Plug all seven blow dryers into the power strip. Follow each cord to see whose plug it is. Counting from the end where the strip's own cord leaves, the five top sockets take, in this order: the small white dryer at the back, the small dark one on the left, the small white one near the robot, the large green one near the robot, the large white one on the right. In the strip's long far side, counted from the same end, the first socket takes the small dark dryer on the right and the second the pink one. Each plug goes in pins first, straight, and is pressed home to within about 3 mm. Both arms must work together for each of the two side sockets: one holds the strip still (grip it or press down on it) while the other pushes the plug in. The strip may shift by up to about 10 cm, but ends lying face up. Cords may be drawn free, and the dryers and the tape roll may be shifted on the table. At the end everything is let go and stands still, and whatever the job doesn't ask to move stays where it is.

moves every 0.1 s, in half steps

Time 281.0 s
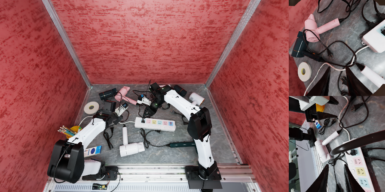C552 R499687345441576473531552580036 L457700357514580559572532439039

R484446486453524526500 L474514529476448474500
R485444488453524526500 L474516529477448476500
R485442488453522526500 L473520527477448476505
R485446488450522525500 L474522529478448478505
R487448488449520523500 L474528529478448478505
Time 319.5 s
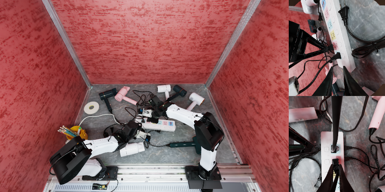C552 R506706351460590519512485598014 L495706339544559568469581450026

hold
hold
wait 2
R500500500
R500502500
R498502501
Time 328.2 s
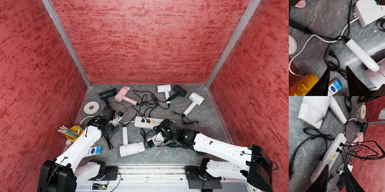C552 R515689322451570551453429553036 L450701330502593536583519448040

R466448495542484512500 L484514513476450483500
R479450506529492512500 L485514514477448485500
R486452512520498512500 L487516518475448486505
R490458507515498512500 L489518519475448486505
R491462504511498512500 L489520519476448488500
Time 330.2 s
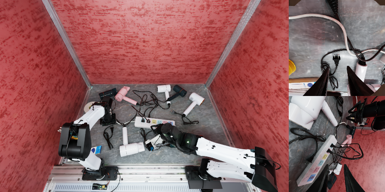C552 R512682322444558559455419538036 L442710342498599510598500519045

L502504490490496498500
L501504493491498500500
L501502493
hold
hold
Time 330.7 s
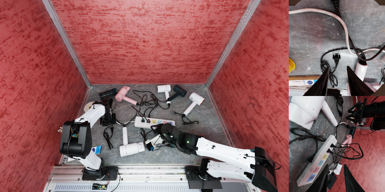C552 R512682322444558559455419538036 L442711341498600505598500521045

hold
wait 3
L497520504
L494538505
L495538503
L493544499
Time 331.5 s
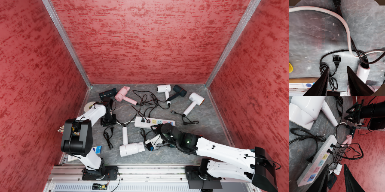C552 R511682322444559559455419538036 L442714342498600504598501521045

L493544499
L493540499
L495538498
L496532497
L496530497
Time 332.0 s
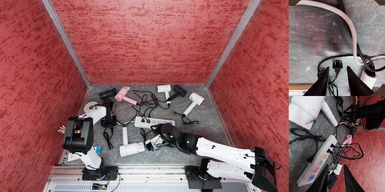C552 R511682322444559559455419538036 L441720342498600505598501522045

L497524495
L497524495
L497526495
L496530493
L497530490
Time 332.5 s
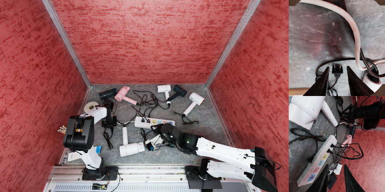C552 R511682322444559559455419538036 L441723343498600505598501522045

L497522490
L496516493
L496512493
L497512490
L497512490
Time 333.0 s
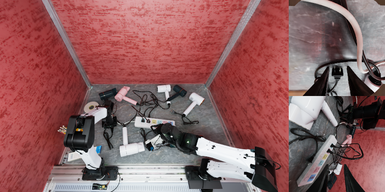C552 R511682322444559559455419538036 L441724343498600506598500522045

L497512490
L497510490
L497510490
L497508490
L497508490
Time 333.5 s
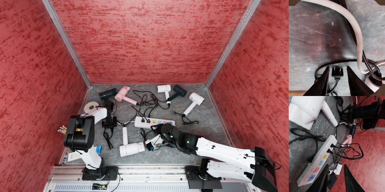C552 R512682322444559559455419538036 L441724343498600506598500521045

L497508490
L497510490
L497510490
L497510490498500501460
L497508490498500501460
L510508493499502494474
L508508494498502496474
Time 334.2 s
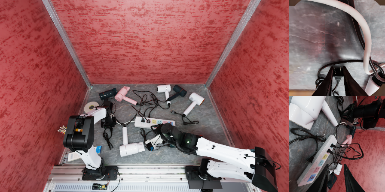C552 R512682322444559559455419538036 L439724342497600506597502523026

L510508493498502496474
L510508493
L510508493
L508508494
L510508493
L510508493
L510508493
L508508494
L510508493
L510508493
L510508493
L508508494
L508508494
L510508493
L504496496
L500484500500500500490
L511462495
L522442491501500497490
R469502500506496499500 L533426486496500488490
R440504501513494495500 L540416486495498480490
R438502502516496496500 L536430491497496481490
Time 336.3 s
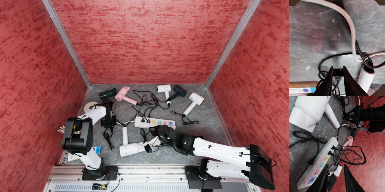C552 R508687320445561558450421536036 L443717341501600503598498522026

R427486510522498500500 L539436480492494475490
R415466518530498505500 L545436473487494469490
R422462519527498509500 L539438480490494471490
R420468518529498508500 L544432480490492467490
R418470519529498508500 L546428475488490463490
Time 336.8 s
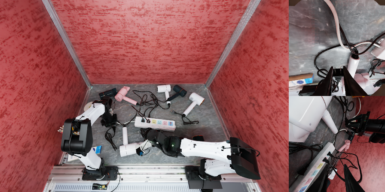C552 R496689320445556562447419526036 L449711338517598496596485524026

R423468516526498507500 L540434478488492468490
R418470515526498507500 L544428476489490465490
R418468515528500506500 L548424471487490462490
R425470515523500506500 L543430474489490465490
R430474513523500506500 L542430477489490465490
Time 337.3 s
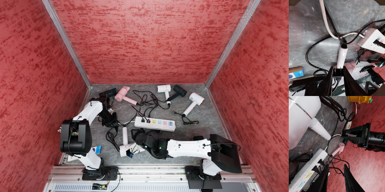C552 R482689321444549567445418514036 L455703335535593489590469531026

R440474514521500505500 L542434477490490467490
R439476513519500506500 L540434478491490469490
R445478510516500505500 L537438479493492472490
R458478510514502506500 L530444485495494478490
R465482511512502505505 L521452489498494483490
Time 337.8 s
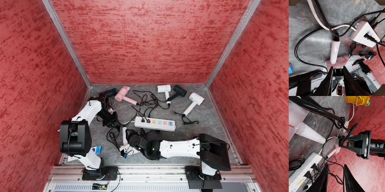C552 R474689321443544569445417508036 L460698332547587486585460536026

R470484511510502506505 L516458492501496488490
R468486512507502505500 L513462494500496491490
R469488509507500505500 L513462494501496493490
R466488508507500505500 L510464493501496493490
R468490507507500505500 L509468496502496495490
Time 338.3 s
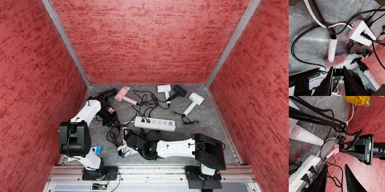C552 R471689322443543570445417506040 L461695332550586487583457536026

R472490507507500505500 L506480495
R479486506504500504500 L503494496
R483484506504502504500
R484482508504502504500
R486486507504502504500
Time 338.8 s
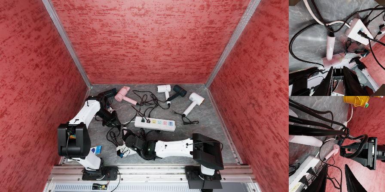C552 R469689322443542571446416506040 L462693331552585488581456538026

R487490506
R489492505
R493492504
R496492502
R498496501
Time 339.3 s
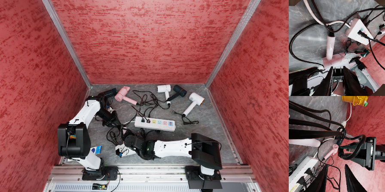C552 R467688323443540572447416505040 L462693331552585488581456538026

hold
hold
hold
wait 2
R483502502
R470504504498498501500
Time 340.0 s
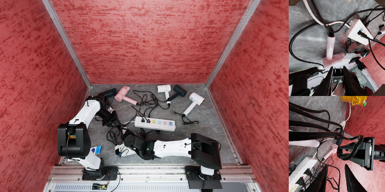C552 R466688323443539572448415504040 L462693331552585488581456538026

R470504504
R476508505
R480510505
R480510505498498501500
R485512505
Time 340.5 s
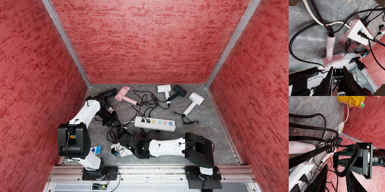C552 R461688324442538572448414504040 L462693332552585488581456538026

R488512508
R486508512
R488506515
R488506513
R493504508
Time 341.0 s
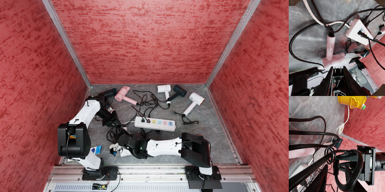C552 R458690325442538572448415504040 L462693331552585488581456538026

R496504509
R497502508
R499502507
R500502509
R500502509
R499502507
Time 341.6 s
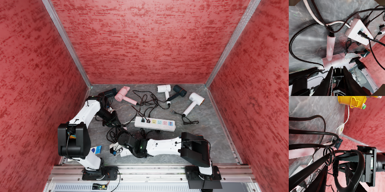C552 R458690326441539571448414504040 L462693331552585488581456538026

hold
hold
hold
hold
hold
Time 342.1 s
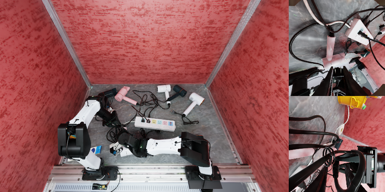C552 R458690326441539571448414504040 L462693331552585488581456538026

R502500499500500500460
R502500499500500500460
R500500500500500500482
R499494498501500502489
R499496498501500502489
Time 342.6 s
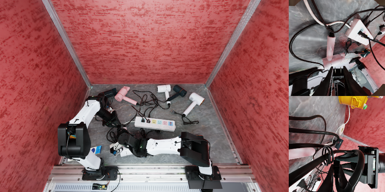C552 R458691326441540571448415505012 L462693331552585488581456538026

R500496500501500502489
R500496500
R500496500
R500496500
R500496500
R500496500
R500496500
R500496500
R500496500
hold
R501496502
R501496502
R500496500
hold
L500498500500500500516
R501496502 L500498500500500500516
L500498500500500500515
R504504500
R506510499499502494490
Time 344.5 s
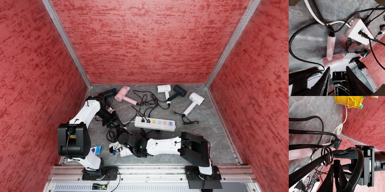C552 R457689326440537571451413503012 L462693331552585487581456538041

R506510499498502492490
R506510499499502494490
R505508502499502494490
R503504501 L490484507
L479470513
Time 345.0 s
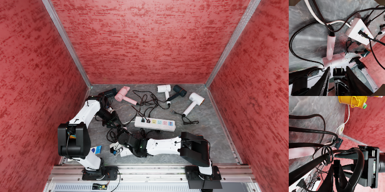C552 R458691326442539571448415504012 L461692331552585487581456538041

L471458519
R498496501 L465454520
R527496500492502502490 L477470507
R556496501485504501490 L487484497
R555496497485502501490 L494496492497506499500
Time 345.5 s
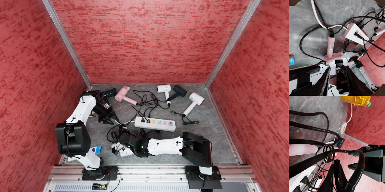C552 R462691326444542571446416507012 L457686334552585488581456539041

R568494497481504503490 L496498496
R572498495477504503490 L496500500
R589510491472504498490 L495500503
R596510490468504498490 L496498504
R566510489475502499490 L497498504
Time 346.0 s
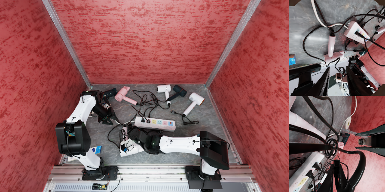C552 R478689327447550569447417519012 L457686334552584487581455538041

R567516486473504500490 L503498496508512507500
R572522484470504499490 L508500489515526512500
R593528485467506497490 L511500486523536515500
R599518488465508497490 L514496484529542517500
R596518490460512500490 L513494482533544517500
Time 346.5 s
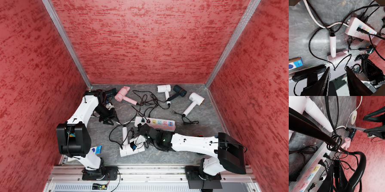C552 R493688328451559565450421534012 L458686332544589486589459520041

R593526489454514498490 L511496481533544517500
R584538494447518497490 L511500481533544517500
R577546493442520496490 L508502485533544517500
R563544493443518497490 L508502485535544516500
R547530492446518500490 L509500487535544516500
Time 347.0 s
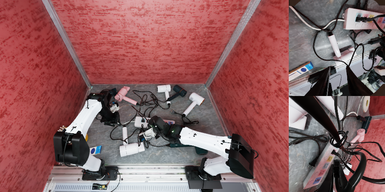C552 R509692332461575554456433561012 L460686327532594491594467488041

R532522493453516504490 L510500488535544516500
R527524491454514503490 L511500490537544515500
R525532492453516501490 L512502492537544515500
R528536493451518500490 L510500493537544515500
R526534494450520503490 L511500495538544514500
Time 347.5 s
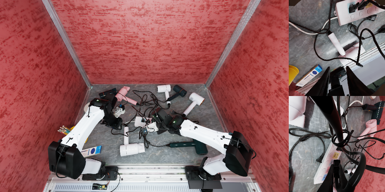C552 R514693335466584542467448579012 L463686323522598500588481457041

R529530495451522505490 L512500496538542514500
R528530493449524505490 L513500495538542514500
R529530495447526506490 L517498498540542513500
R530530494445528506490 L518498500540542513500
R533532495443530506490 L517498503542540512500
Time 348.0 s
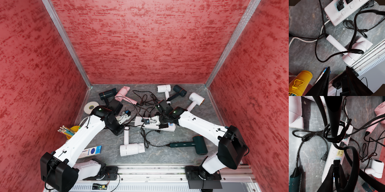C552 R519695339467591526484467593012 L465686319515598513573498431041

R535534494443532506490 L520498504541540511500
R533534495443534506490 L521500505541540511500
R522536500445532506490 L524500508541540511500
R507536505450530507490 L527500509543538510500
R490534507461522506490 L529498512543538510500
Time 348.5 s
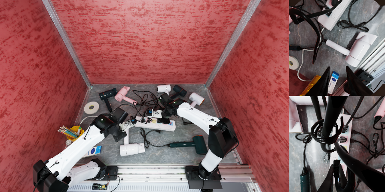C552 R523698344466594510503491600012 L469688315512596527550518415041

R484538504468516503490 L531498513545538509500
R481540503476510501490 L536498518545538509500
R479542504479508499490 L539500519547536508500
R480546505481506498490 L545500522547536508495
R477548507483506497490 L548502525546536506495
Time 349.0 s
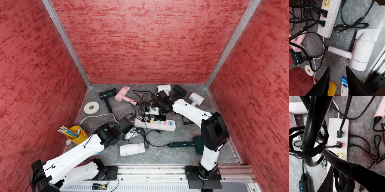C552 R518701349464593506507496600012 L474691314512590542522539411038

R485544501482506496490 L555502528547534505494
R494540492484506495490 L560502530548534503500
R502536486484504495490 L567502531550534502495
R506536481484504495490 L570502532551532499500
R505536479484504495490 L575504534551532499495
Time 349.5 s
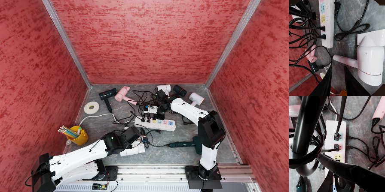C552 R516702351463593506509497600012 L482696316517580557495558419031

R506536481484504495490 L578504535553530498500
R506534481486502494490 L583506541552528496495
R507528483488502495490 L587508544548526494500
R509520487493500495490 L569494539538518487500
R512516492495502494490 L564490539532512484500
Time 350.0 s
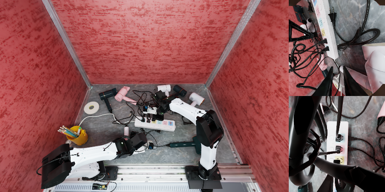C552 R515704350462592502509502600012 L492704321522571567475571434026

R512516492496502493490 L559486537526508480500
R512514492496500493490 L555496537521506483500
R512512492496500493490 L540494527517502485500
R510508497 L534490523514502484500
R508502498 L530490523514500484500
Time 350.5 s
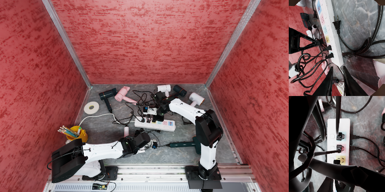C552 R516705349464593500510504599012 L499706325527565571473576441026

R506500499 L527492522512500485500
R504500500 L524494521511498486500
L522492521511498486500
L523490520510498484500
L523490520510498484500
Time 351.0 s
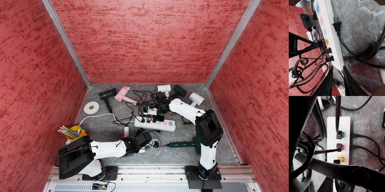C552 R517706349465594500510504599012 L502708328528564572472577443026

L522486518508498485500
L519482515508498485500
L517478512508498485500
L519476511507498483500
L518476509507498483500
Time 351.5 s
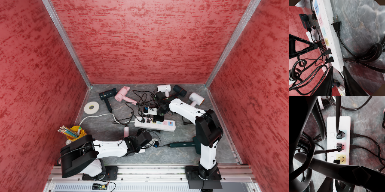C552 R517706348465594500510504599012 L502709329528563572471577443026

L518476509507498483500
L515478508506498486500
L513484507505498488500
L506488504504498491500
L504492503502498495500
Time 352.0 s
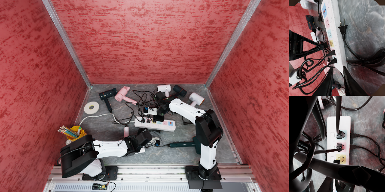C552 R517706348465594500510504599012 L505707330531560574476580445026

hold
L497502499
L497502499
L496502497
L496502497
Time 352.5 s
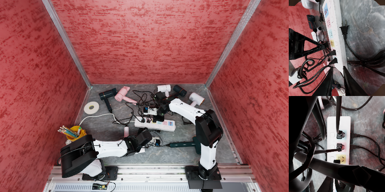C552 R517706348465594500510504599012 L505706330531559574478581446026

L496502497
L497502499
L497502499
L496502497
hold
R497502504
R498504505499502503490
R496508506
R495510507497504504490
R493510508497504504490
R493510508497506504490
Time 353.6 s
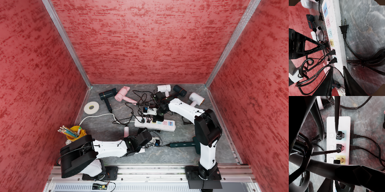C552 R516707349465594500509504599012 L505707330531559574477581445026

R496508506497506504490
R498506505497506504490
R497504504497504504490
R497504504497504504490
R500504504497504504490
R500504504497504504490
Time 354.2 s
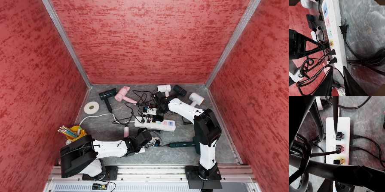C552 R516707349464593499510504599012 L504707330531559574477581445026

R500504504
hold
hold
hold
hold
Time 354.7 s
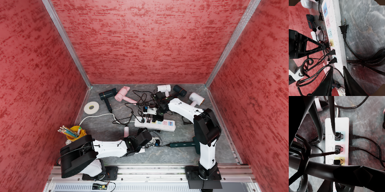C552 R516707350463593499511505599012 L504707330531559574477581445026

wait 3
R504502498
R504502498501500497490
R505504497
R505502497
R505502497
R505502497
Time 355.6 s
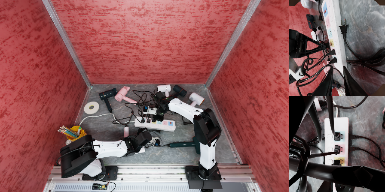C552 R516708350463593499511505599012 L504707330531559574477581445026

R505502497
R505500497
R505500497
R504500498
R504500498
R504500500
R504500500
R504500498
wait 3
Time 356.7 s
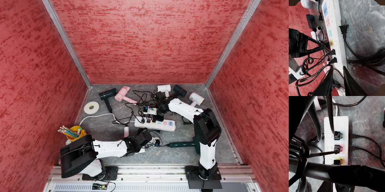C552 R516708350464593500511505599012 L504707330531559574477581445026

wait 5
R500500500
R499502498
R499504498497500499490
R500506500
R498506501
R498508501
R498512501
R496514502501500502490
R496518502
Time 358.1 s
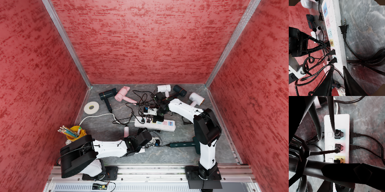C552 R517709350465594499512505599012 L504707330531559574477581445026

R497518504
R497518504
R497522504
R497522504
R497522504
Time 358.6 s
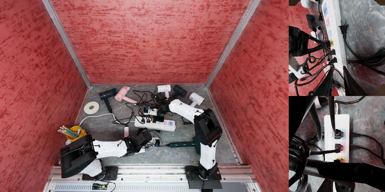C552 R517709350464593500512504599012 L504707330531559574477581445026

R497522504
R497522504
R497520504
R499518503
R498518501
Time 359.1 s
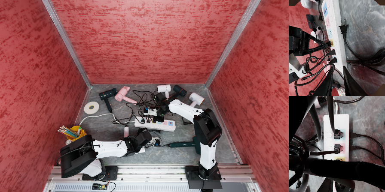C552 R516710350464593501511504599012 L504707330531559574477581445026

R498514501
R500510500
R500508500
R500508500
R500508500
R500508500
R500508500
R500508500
R500508500
R500508500
R500508500
R500508500
R511522490493500495490
R523536479488502486490
R521536480488502486490
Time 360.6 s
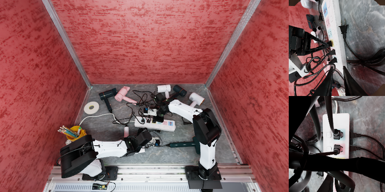C552 R516711350464593500511504599012 L504707330531559574477581445026

R521534480489502488490
R539554467482502478490
R554576452475502468490
R569594441469502460490
R578602432466502454490
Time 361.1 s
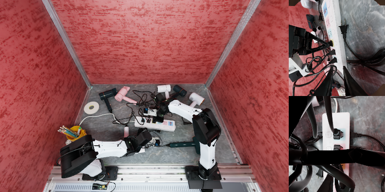C552 R516712350464593500511504599012 L504707330531559574477581445026

R586610426461502450490
R587606427464502451490
R585598428465502453490
R585596428465502453490
R585596428465502453490
R585596428465502453490
R585596428465502453490
R585596428465502453490
R585596428465502453490
R585596428465502453490
R585596428465502453490
R585596428465502453490
R585596428465502453490
R585596428465502453490
R500500500500500500490
hold
R504514496
R505520493496500496490
